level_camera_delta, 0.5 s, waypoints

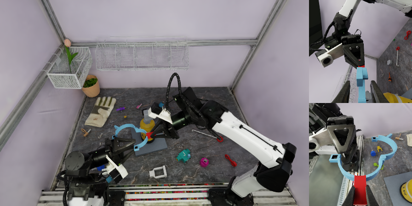R -3 535 283, -85 48 -24, -10 29 95, 18. L -77 538 238, 94 -10 33, 19 94 -27, 30. Camera 878, 0 77 63, 100 0 0

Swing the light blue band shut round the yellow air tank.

R501498500500500501482 L501501496499501500500
